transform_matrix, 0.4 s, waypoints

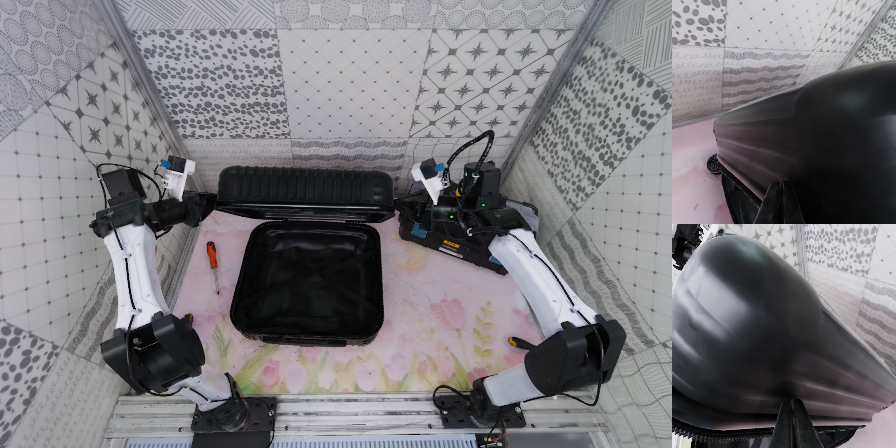R 379 -93 364, 36 90 -26, 90 -40 -17, 0. L 394 332 369, 66 -67 -34, -57 -74 35, 0. Camera -104 58 895, 62 -1 -78, -1 -100 0
right matrix: 0.258 0.899 0.355 0.379 0.174 -0.405 0.898 -0.093 0.950 -0.169 -0.261 0.364; gripper: 0.000
left matrix: 0.486 -0.573 0.660 0.394 0.036 -0.741 -0.670 0.332 0.873 0.349 -0.339 0.369; gripper: 0.000

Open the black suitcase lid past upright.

right matrix: 0.109 0.919 0.378 0.438 0.173 -0.392 0.903 -0.073 0.979 -0.033 -0.202 0.386
left matrix: 0.385 -0.705 0.596 0.459 0.062 -0.624 -0.779 0.291 0.921 0.336 -0.197 0.395
